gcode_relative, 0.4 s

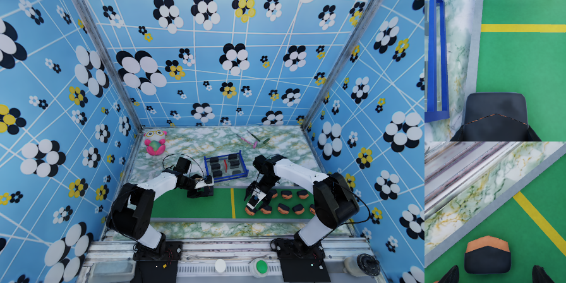R 173 -119 87, -41 42 -81, 66 75 5, 66. L 250 102 65, 1 -70 -72, -100 -1 -1, 52. Camera -112 64 893, 63 0 -77, -1 -100 -1

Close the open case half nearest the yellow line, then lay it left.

T1 G91 G1 X0.3 Y-0.1 Z-0.1 A-0.1 B-0.2 C0.0 S66.0
T2 G91 G1 X-0.4 Y0.1 Z-0.3 A0.2 B0.0 C-0.1 S37.8
